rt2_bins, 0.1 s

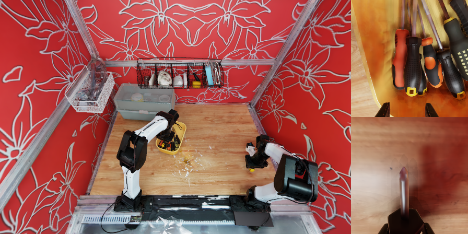R 198 -373 23, -1 0 -100, -2 -100 0, 30. L 345 159 95, 11 15 -98, -36 -91 -18, 36. Camera -124 78 890, 64 1 -77, 0 -100 -1

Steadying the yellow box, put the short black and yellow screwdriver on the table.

0 127 128 126 129 128 128 255 128 128 128 128 128 128 158
